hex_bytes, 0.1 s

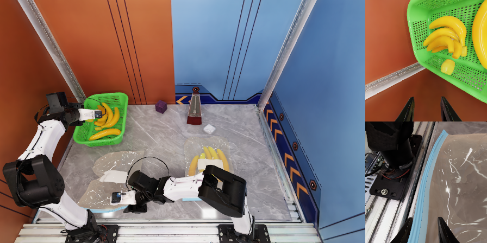R -239 812 226, -74 66 -16, -22 -1 98, 33. L -487 641 609, -12 62 78, -4 78 -62, 35. Camera 880, 0 76 65, 100 0 0

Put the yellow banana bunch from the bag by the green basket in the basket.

7F97FB8018007F9808A4989B82F7C379F7F277DA64
